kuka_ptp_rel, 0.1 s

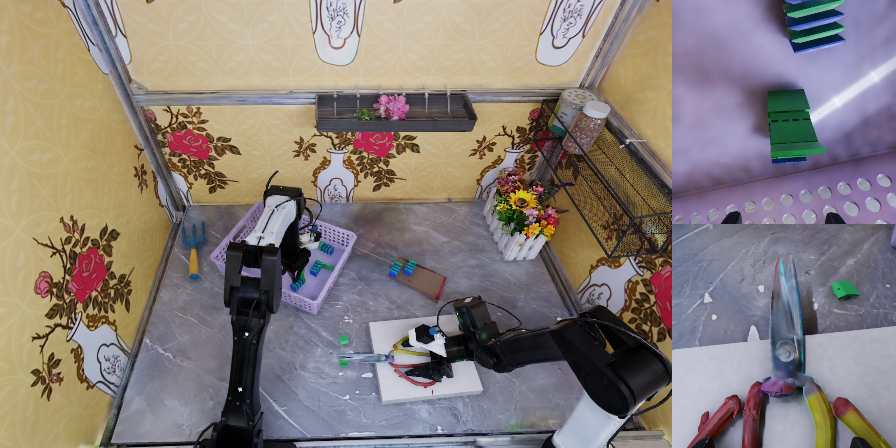R joints 29 101 30 19 -52 -43, 220 -40 41, -2 87 -49, 100 2 -1, 65. L joints -5 138 124 -87 0 31, 422 264 74, -18 3 -98, -59 -81 8, 41. Camera -147 113 910, 67 3 -74, 4 -100 0

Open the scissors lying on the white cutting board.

R: PTP_REL {A1 0.00, A2 0.00, A3 0.00, A4 0.07, A5 0.04, A6 0.08}
R: GRIP(77.4)
L: PTP_REL {A1 0.01, A2 0.06, A3 -1.02, A4 1.06, A5 0.00, A6 -0.09}
L: GRIP(41.7)
